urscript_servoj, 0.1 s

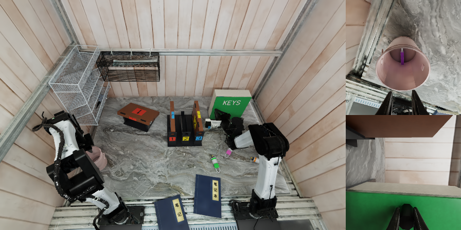R joints 7 123 49 70 -11 -91, 520 -213 115, 95 29 -8, 7 2 100, 19. L joints 35 95 84 -78 1 5, 248 475 159, 1 0 -100, 49 -87 1, 25. Camera -106 90 878, 62 -3 -78, -4 -100 1
servoj([0.1234, 2.1432, 0.8555, 1.2232, -0.1855, -1.5929]) # right
rq_move(202) # right
servoj([0.6127, 1.6631, 1.4621, -1.3530, 0.0123, 0.0931]) # left
rq_move(186) # left

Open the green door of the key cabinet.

servoj([0.1161, 2.0711, 0.7345, 1.2484, -0.1923, -1.5923]) # right
rq_move(212) # right
rq_move(185) # left
